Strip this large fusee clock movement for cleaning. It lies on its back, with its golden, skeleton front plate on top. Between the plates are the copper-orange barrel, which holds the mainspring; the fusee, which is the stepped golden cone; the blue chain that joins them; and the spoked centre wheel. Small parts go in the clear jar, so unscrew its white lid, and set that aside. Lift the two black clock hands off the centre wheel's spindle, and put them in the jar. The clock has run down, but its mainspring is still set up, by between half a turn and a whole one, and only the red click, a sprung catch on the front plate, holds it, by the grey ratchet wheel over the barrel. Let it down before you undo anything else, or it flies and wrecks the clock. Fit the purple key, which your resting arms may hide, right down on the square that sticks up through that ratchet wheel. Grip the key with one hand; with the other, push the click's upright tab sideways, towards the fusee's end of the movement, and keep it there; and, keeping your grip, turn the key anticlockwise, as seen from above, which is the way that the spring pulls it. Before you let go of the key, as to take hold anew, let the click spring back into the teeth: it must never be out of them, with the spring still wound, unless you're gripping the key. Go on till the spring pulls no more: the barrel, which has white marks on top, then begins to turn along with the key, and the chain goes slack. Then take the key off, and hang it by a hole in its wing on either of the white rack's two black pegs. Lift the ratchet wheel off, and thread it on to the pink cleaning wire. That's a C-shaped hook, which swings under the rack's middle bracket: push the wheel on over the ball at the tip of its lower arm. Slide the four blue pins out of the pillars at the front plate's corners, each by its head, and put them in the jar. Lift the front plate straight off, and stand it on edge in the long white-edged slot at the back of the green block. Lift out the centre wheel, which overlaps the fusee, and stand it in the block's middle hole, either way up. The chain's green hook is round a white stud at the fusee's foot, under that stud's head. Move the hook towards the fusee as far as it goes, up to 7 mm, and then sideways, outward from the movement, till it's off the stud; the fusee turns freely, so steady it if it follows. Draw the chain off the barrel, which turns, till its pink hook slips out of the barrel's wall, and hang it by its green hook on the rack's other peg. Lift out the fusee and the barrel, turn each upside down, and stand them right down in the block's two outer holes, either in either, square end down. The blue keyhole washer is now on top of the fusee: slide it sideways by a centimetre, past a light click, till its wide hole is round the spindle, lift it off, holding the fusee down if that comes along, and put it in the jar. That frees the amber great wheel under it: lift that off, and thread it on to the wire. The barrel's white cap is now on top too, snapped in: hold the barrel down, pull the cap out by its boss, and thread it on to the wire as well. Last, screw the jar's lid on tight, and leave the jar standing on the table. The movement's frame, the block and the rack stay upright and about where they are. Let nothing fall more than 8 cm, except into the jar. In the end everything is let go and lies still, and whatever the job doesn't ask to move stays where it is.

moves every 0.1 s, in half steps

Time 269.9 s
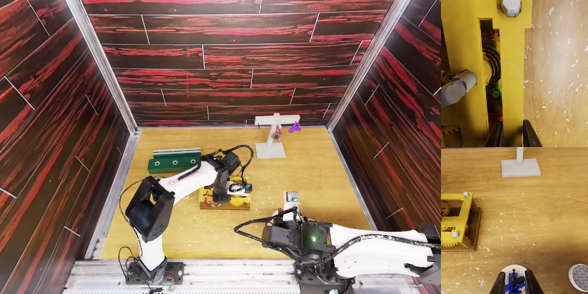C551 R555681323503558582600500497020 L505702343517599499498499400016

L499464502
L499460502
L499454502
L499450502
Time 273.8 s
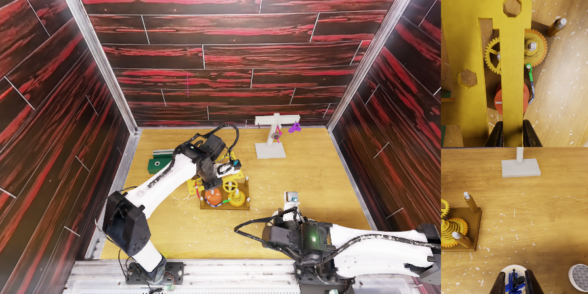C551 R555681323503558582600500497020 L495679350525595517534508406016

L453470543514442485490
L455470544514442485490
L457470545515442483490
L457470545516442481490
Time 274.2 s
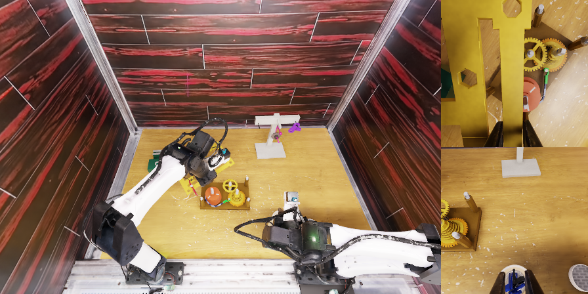C551 R555681323503558582600500497020 L489674355528592529557508418016

L456472547517442480490
L457472550517442480490
L458470551518442478490
L460472551519442476490
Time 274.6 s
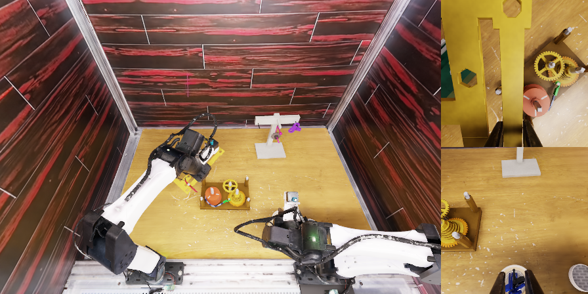C551 R555681323503558582600500497020 L484670359528587540576505436016

L458472551520442474490
L460472551521442472490
L459468553523444473490
L460468556524444472490
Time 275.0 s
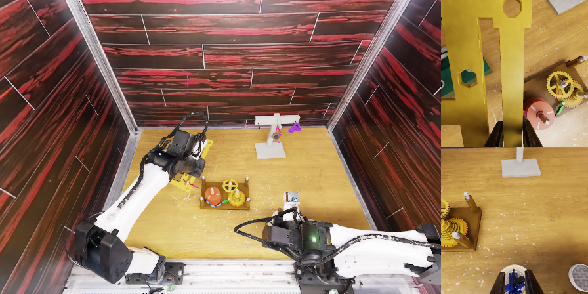C551 R555681323503558582600500497020 L478667363527581552590497456016

L460468556524444470490
L460468556525444468490
L460468556525446468490
L469470547522458475490
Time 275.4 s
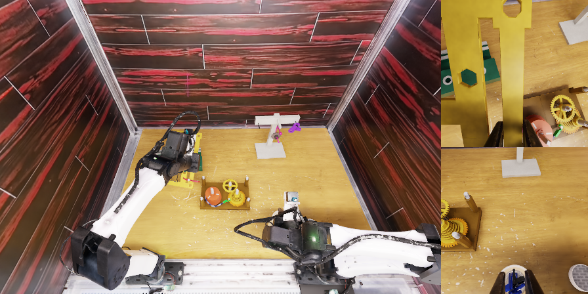C551 R555681323503558582600500497020 L474665368525574562596486477016

L470470545523460478490
L472472542523464478490
L469474538522464480490
L471476535519470485490
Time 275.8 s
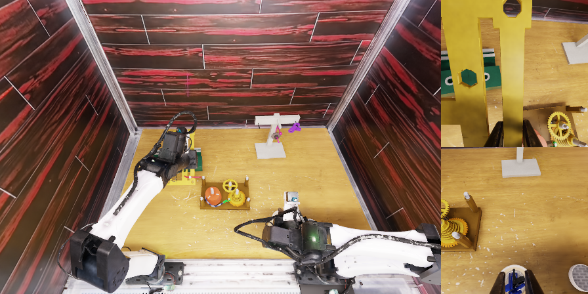C551 R555681323503558582600500497020 L472664371523569568597478490016

L476474535519472485490
L476474535519472485490
L472476533520470483490
L470476532520470483490
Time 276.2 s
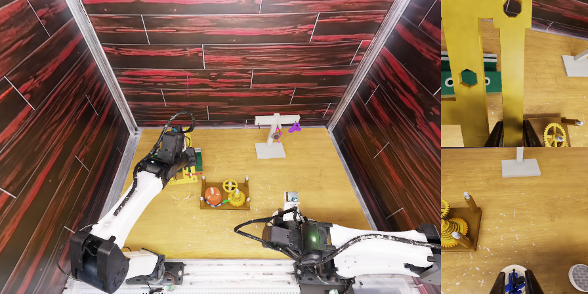C551 R555681323503558582600500497020 L470663373522566572596471498016

L473476531521474486490
L477476527518478491490
L481476524516484495490
L483478520515486497490
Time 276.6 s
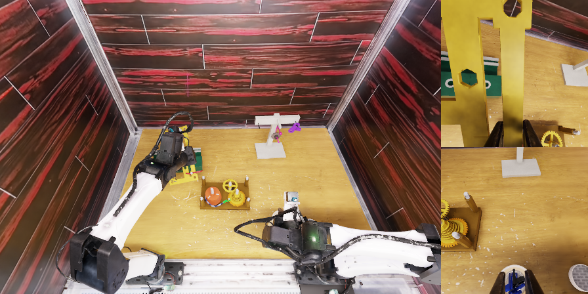C551 R555681323503558582600500497020 L469663374521563575594467502016

L484480519514488498490
L484482519513488500490
L484482519513488500490
L486484515512490499490
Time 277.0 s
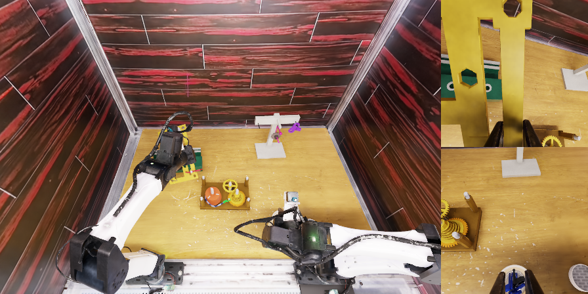C551 R555681323503558582600500497020 L468662375518561577594467504016

L490486511509494500490
L495492506504496500490
L498496504
hold
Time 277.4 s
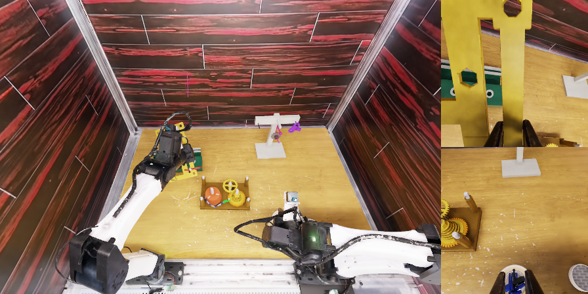C551 R555681323503558582600500497020 L467660377516558580594466505016

hold
L494498508505490489490
L485494517511480479490
L477492524515470467490
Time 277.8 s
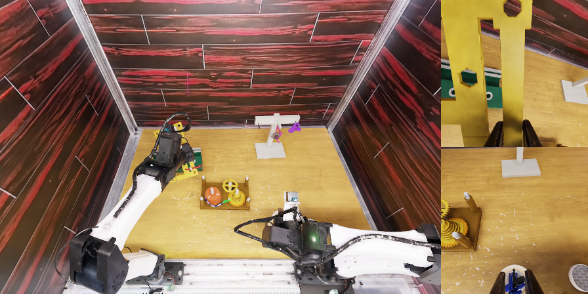C551 R555681323503558582600500497020 L466661378515556582592461510016

L474486529519466463490
L475478532523466460490
L476474533524466458490
L475474532525466456490
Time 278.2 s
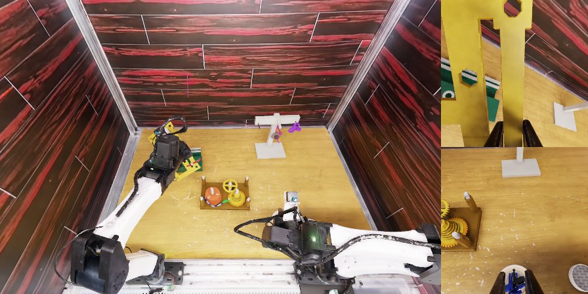C551 R555681323503558582600500497020 L462660382509547588581445521016

L476474533527466456490
L476480533527466456490
L476484533527468456490
R492498507501500503500 L476486535527468456490
